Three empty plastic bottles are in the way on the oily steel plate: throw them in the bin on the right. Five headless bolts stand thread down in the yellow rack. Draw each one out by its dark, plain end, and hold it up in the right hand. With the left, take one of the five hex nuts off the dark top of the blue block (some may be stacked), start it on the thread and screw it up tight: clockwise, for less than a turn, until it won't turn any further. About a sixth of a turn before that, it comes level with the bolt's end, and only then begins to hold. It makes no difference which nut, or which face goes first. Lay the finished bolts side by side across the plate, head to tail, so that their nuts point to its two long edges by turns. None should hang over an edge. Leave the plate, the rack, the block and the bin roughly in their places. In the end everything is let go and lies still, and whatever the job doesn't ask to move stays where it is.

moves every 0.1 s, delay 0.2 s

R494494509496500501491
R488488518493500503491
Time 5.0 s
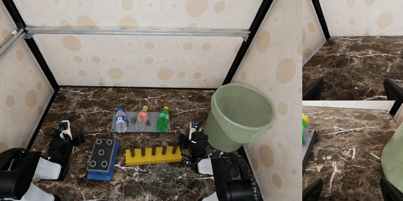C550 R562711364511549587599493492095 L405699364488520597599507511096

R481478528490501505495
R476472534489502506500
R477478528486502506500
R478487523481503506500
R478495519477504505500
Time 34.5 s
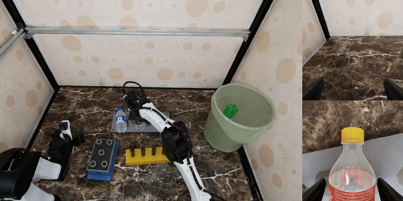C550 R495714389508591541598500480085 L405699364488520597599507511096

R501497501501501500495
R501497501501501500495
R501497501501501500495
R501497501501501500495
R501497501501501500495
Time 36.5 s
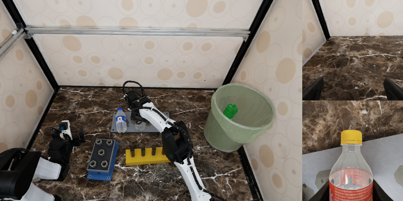C550 R495713389509590542598499480058 L405699364488520597599507511096

R499503500
R499504500
R499504499
R500504500
R500504500
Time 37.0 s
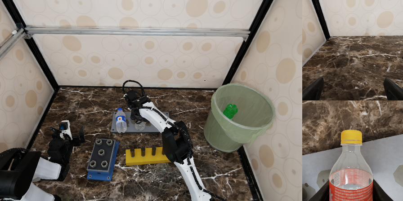C550 R495712390509590542598500480058 L405699364488520597599507511096

R500504500
R499504499
R499504499
R499504500
R500504500
R500502500
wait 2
R501486499
R502473499
R513454497502501500500
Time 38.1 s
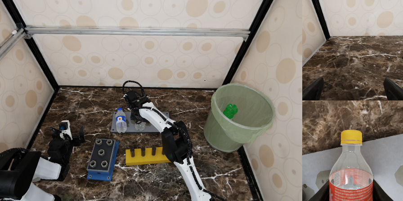C550 R495713389509590542598500480058 L405699364488520597599507511096

R526442495503502499500
R542438490503503497500
R552424490506503497500
R541435492507502498500
R543438491507502497500
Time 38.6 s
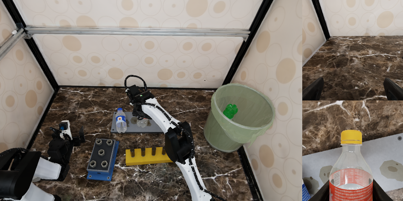C550 R498704389510591541598499478058 L405699364488520597599507511096

R546444490506502495500
R553445487505502493500
R559437486507502493500
R546448489506502494500
R546447487506502494500
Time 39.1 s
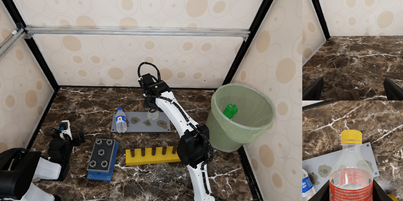C550 R515680387511587547596502473058 L405699364488520597599507511096

R547448487506502494500
R554440487507502494500
R543445489508501496500
R547438488509501496500
R549440486509501495500
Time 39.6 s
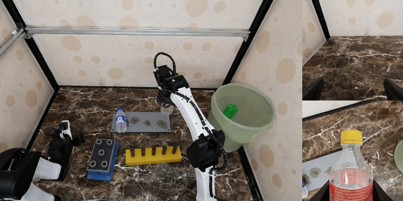C550 R532665385517585550595500469058 L405699364488520597599507511096

R555438485509501495500
R557445483508502495500
R555451482508502496500
R547459482507500496500
R531469486505498497500
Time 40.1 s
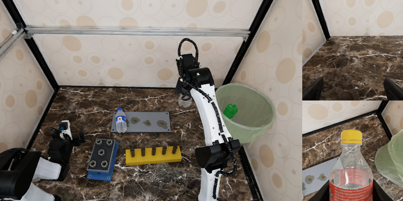C550 R549649384521580555593500464058 L405699364488520597599507511096

R530474488505498497500
R533476489506498497500
R540475487507499497500
R533476489508499498500
R532476492509498498500
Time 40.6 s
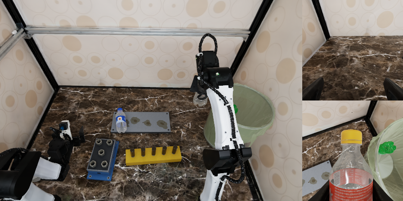C550 R564642380526578557592498461058 L405699364488520597599507511096

R532480495509498498500
R537483495509498497500
R531483497509498497500
R530481497510497497500
R532481497511497497500
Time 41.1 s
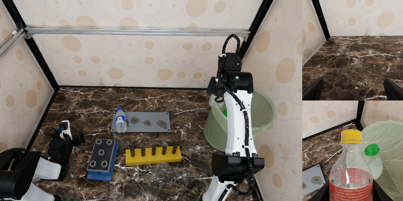C550 R583640375529577557590498457058 L405699364488520597599507511096

R535483496510497497500
R530482496510498497500
R524481499510497496500
R519483499510496496500
R516484499509496496500
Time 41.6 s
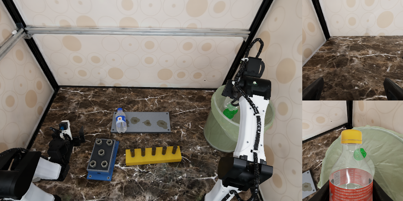C550 R598640372532574559589499454058 L405699364488520597599507511096

R516483498509497496500
R513482498509498496500
R509482498509497496500
R507482498508497496500
R507481498508497496500
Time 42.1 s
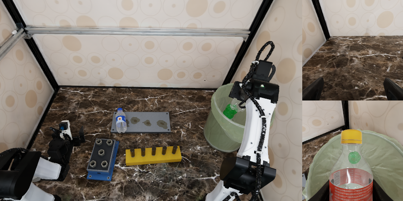C550 R604640372532573561589499454058 L405699364488520597599507511096

R507482498508498496500
R507483498508498497500
R505483498507498497500
R502482498507498497500
R499482499507498496500
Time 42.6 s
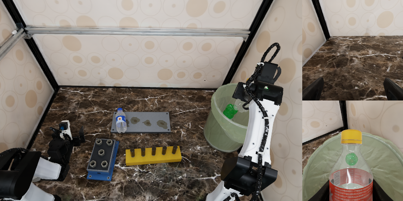C550 R608641371532571562589500454058 L405699364488520597599507511096

R498482499507498496500
R498482499507498496500
R499483498506498496500
R498484498506498497500
R499488500504498498500
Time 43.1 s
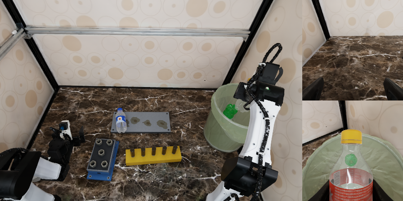C550 R609640371533570563589500454058 L405699364488520597599507511096

R499495501
R501502502
R501503502
R501503501
R501503501
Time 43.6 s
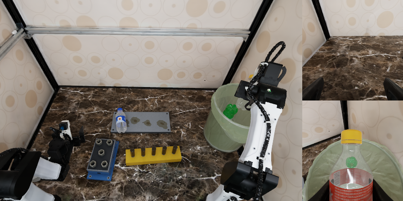C550 R608635371533566567590499456058 L405699364488520597599507511096

R501503501
R501503501
R501503501
R501503501
R501503501
R501503501
R500502501
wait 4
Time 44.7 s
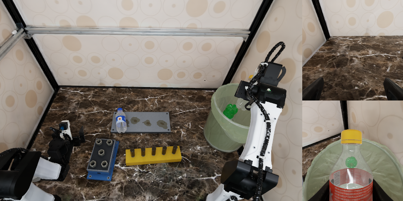C550 R609636371533567567590499456058 L405699364488520597599507511096

R500499499500500500528
R500499499500500500528
R500499499500500500516
hold
hold
hold
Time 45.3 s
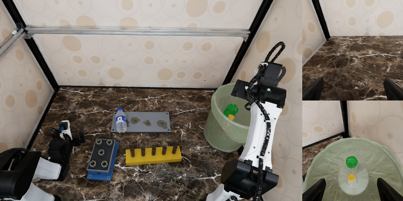C550 R609636371533567567590499456085 L405699364488520597599507511096

hold
hold
R485501500499499500500
R471501501499497500500
R459501501498496500500
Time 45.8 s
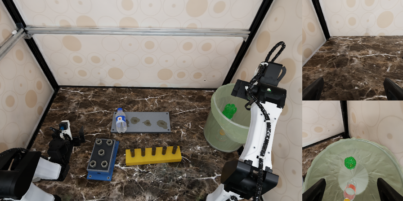C550 R608636371533566567590499456085 L405699364488520597599507511096

R453502499498496500500
R454502495498498500500
R471501492
R472503491498501500500
R470506492498501500500
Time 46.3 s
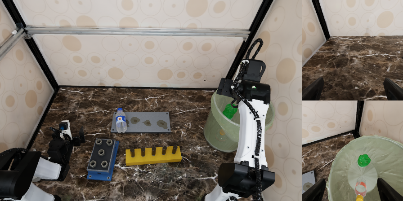C550 R592637375526568569594499466085 L405699364488520597599507511096

R462508493497499500500
R469507493
R472506493498500500500
R471508493498501499500
R464510493497500499500
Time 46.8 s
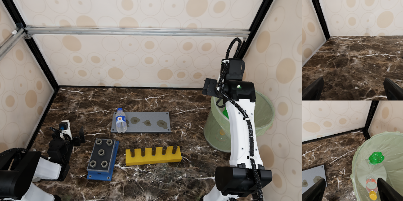C550 R577638376521569569596500471085 L405699364488520597599507511096

R470509493
R473511494497501499500
R473514496497501499500
R466517497497500499500
R472517498496500499500
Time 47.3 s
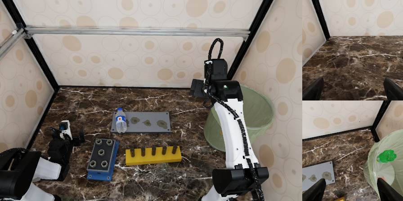C550 R563639376517570569597500476085 L405699364488520597599507511096

R473520500496500498500
R473523502496501498500
R465524501496499498500
R472521501496500498500
R473522502496500498500
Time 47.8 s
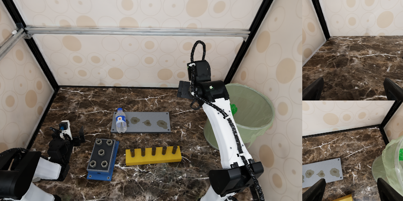C550 R549642376513571569598500482085 L405699364488520597599507511096

R472522503497501498500
R464523503498499498500
R472518502
R473518504499500499500
R473520505499500499500
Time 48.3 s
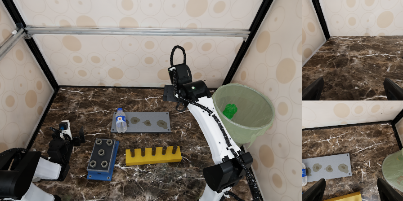C550 R536648377509574566599499487085 L405699364488520597599507511096

R465523505499499498500
R471519504
R471518504500500499500
R472517505501500499500
R465519506501499499500
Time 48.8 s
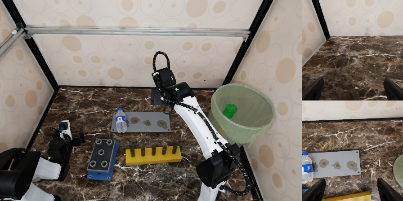C550 R523656378505577564600499494085 L405699364488520597599507511096

R471515506
R471515506502499500500
R472515506502499500500
R466517506502498500500
R471515505
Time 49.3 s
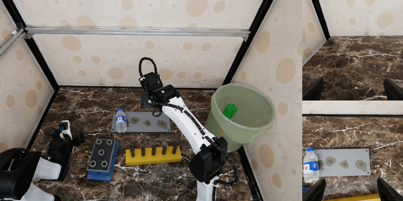C550 R511663379503579562600498498085 L405699364488520597599507511096

R471518505501499499500
R470518505502499500500
R465520506502498500500
R472517504
R471518504501498500500
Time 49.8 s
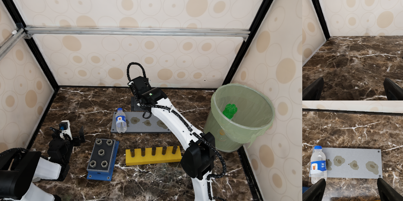C550 R499670380499579561600499504085 L405699364488520597599507511096

R470519504501498500500
R464521505501497501500
R470519503
R470522501500498500500
R469523501500497500500
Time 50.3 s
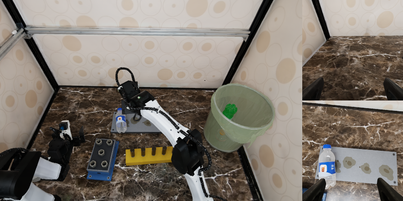C550 R487678382495580560600499509085 L405699364488520597599507511096

R465523502500497501500
R470522501
R474521499499497500500
R478518499
R480514500500498501500
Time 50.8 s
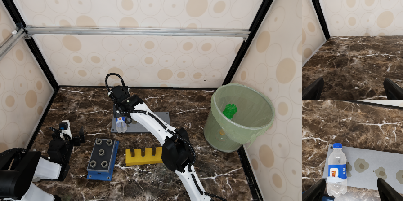C550 R475688383492581558599499514085 L405699364488520597599507511096

R482514499
R484514498499498500500
R486512498
R487511498
R490511496
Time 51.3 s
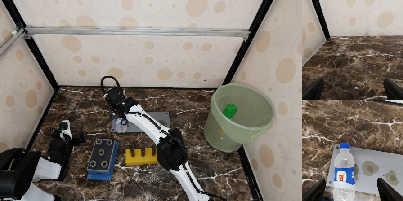C550 R469692384490581558599500517085 L405699364488520597599507511096

R490512496499499499500
R490513496
R492512496
R495510495
R498509494498500498500
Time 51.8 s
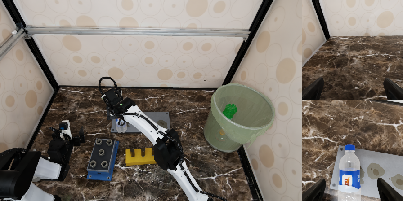C550 R465694385488580558598501518085 L405699364488520597599507511096

R499508494
R499508495
R499508495
R499507495
R499506496
R500504498
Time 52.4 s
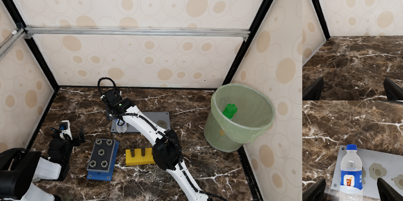C550 R465695384488581558598501519085 L405699364488520597599507511096

R501501500
R502500502
R502499502
R502499502
R502499502
R502499502
R501499502
R501499502
R501499502
hold
R500508503
R499517505
R499526506
R499531505
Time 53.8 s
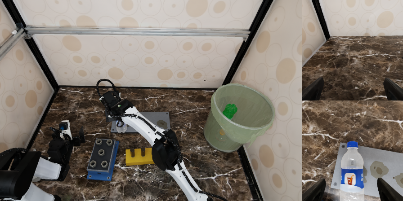C550 R464697384489581557598500519085 L405699364488520597599507511096

R498529505
R498520505
R498517505
R499517503
R500518503
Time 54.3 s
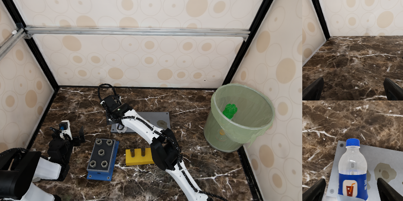C550 R464705384489582557598500518085 L405699364488520597599507511096

R500519502
R500518502
R501518501
R501518501
R501516500
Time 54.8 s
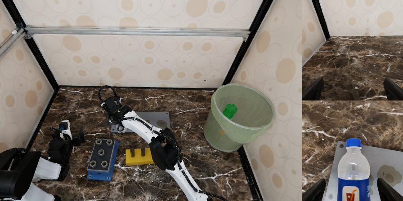C550 R463708385489581558598501518085 L405699364488520597599507511096

R501512501
R502510500
R502510500
R502510499
R502510499
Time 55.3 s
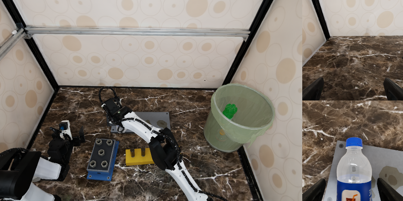C550 R463710386489581558598501518085 L405699364488520597599507511096

R502509499
R501506500
R500503500
hold
hold
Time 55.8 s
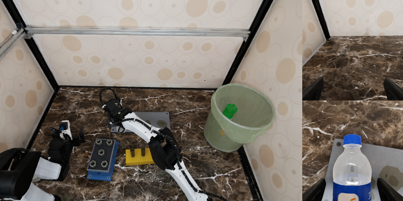C550 R464712385489581557598500518085 L405699364488520597599507511096

hold
R499500499500500500495
R499500499500500500495
R499500499500500500495
R499500499500500500495
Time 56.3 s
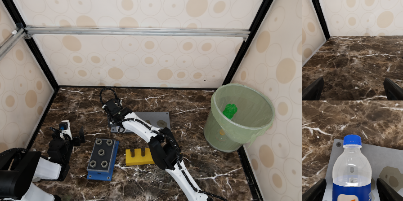C550 R464712386489581557598500519082 L405699364488520597599507511096

R500500499500500500495
R500500500500500500495
R500500500500500500495
R500499500500500500495
R500499500500500500495
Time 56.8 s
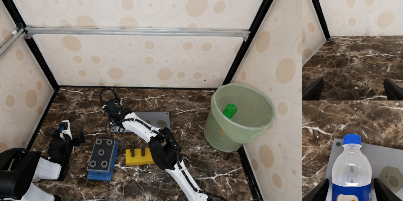C550 R464712386489581557598500519074 L405699364488520597599507511096

R500499500500500500495
R500499500500500500495
R500499500500500500495
R500499500500500500495
R500499500500500500495
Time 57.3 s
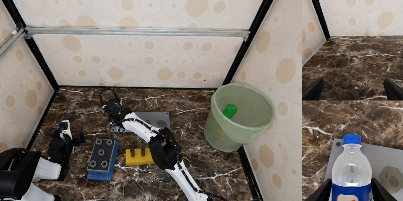C550 R464712386489581557598500519065 L405699364488520597599507511096

R500499500500500500495
R500499500500500500495
R500499500500500500495
R500499500500500500495
R500499500500500500495
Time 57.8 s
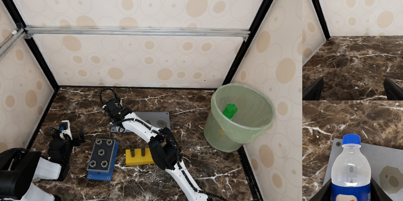C550 R464712386489581557598500519057 L405699364488520597599507511096

R500499500500500500495
R500499500500500500508
hold
hold
hold
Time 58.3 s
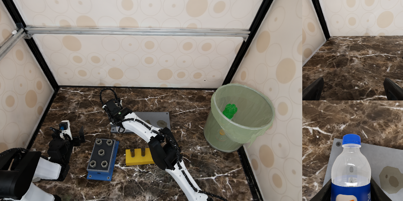C550 R464712386489581557598500519056 L405699364488520597599507511096

R501485500
R502471499
R516453499502503500500
R528441498504504500500
R546436496505507499500
R540440498506506501500
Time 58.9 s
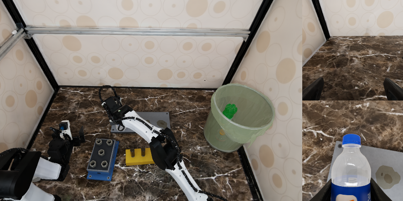C550 R465707385490582557598499518056 L405699364488520597599507511096

R545433501509507502500
R548435500510508501500
R556437497510509500500
R560432497511509500500
R544445498510507500500
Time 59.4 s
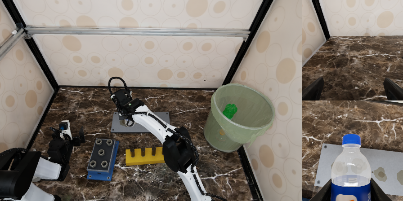C550 R480691383495580560599498511056 L405699364488520597599507511096

R545445498510507500500
R549449496509507499500
R559447493508508498500
R566438493509509498500
R550448495509508499500
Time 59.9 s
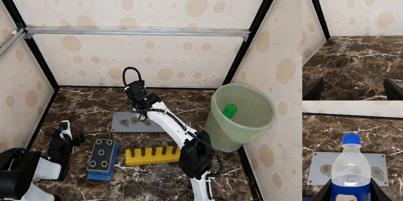C550 R497674383501575566600497502056 L405699364488520597599507511096

R549451492509507499500
R551455491508507498500
R559452490507508497500
R569446490509509498500
R572443490510510498500
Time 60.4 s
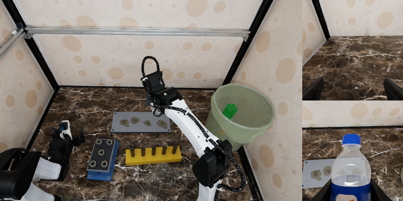C550 R514658382507570571600497494056 L405699364488520597599507511096

R564449489510508499500
R554459489509506499500
R547467491509505499500
R533477492507502499500
R532481493507502499500
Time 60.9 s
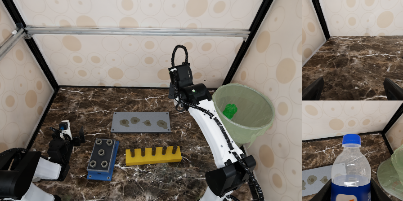C550 R540643380518564575598496480056 L405699364488520597599507511096

R533480495508502500500
R539478495509502501500
R532477496510502502500
R531477496511502501500
R532479497511501501500
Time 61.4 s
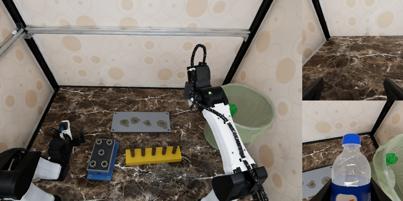C550 R558640377526562574596493473056 L405699364488520597599507511096

R537480497511502501500
R531480498510501501500
R530479498511501501500
R531480498512500500500
R536482497512501500500
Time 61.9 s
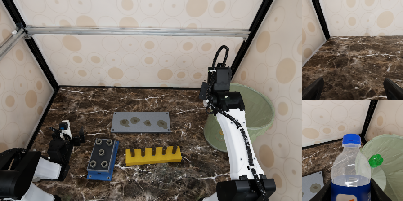C550 R572638375531559575594494466056 L405699364488520597599507511096

R530481497511501500500
R528479499512500499500
R529480499513500499500
R534482498513500499500
R529481498512501499500
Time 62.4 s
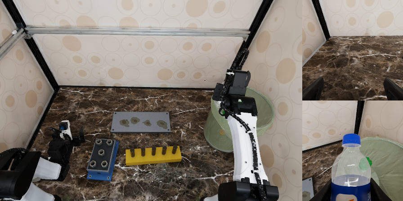C550 R588638373535556575592495461056 L405699364488520597599507511096

R523478500512499498500
R517478500512498498500
R515481500511498498500
R515483499510499498500
R511481500510499498500
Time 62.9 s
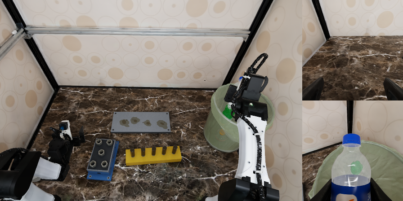C550 R601638372538553576590497457056 L405699364488520597599507511096

R507481500510499498500
R506482500510499498500
R506484500509499498500
R507483500509499497500
R507482500509499497500
